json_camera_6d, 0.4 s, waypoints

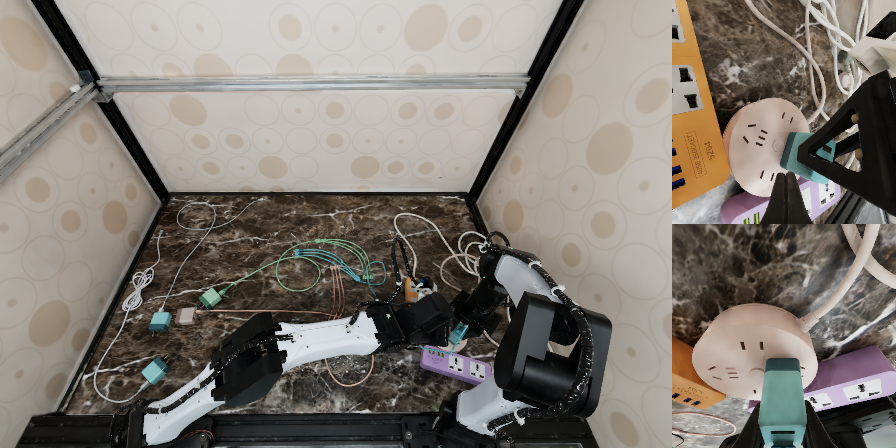R 304 262 732, -17 76 62, 71 53 -46, 26. L 253 254 726, 67 23 70, 74 -14 -66, 0. Camera 798, 0 -64 -77
{"right": {"position": [0.304, 0.262, 0.732], "rotation": [0.687, -0.361, 0.631, 0.707, 0.535, -0.463], "gripper": 0.026}, "left": {"position": [0.253, 0.254, 0.726], "rotation": [0.053, -0.962, 0.266, 0.738, -0.142, -0.660], "gripper": 0.000}}

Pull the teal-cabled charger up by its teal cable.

{"right": {"position": [0.305, 0.269, 0.741], "rotation": [0.689, -0.369, 0.624, 0.706, 0.534, -0.464], "gripper": 0.000}, "left": {"position": [0.255, 0.254, 0.734], "rotation": [0.054, -0.963, 0.263, 0.740, -0.138, -0.658], "gripper": 0.000}}
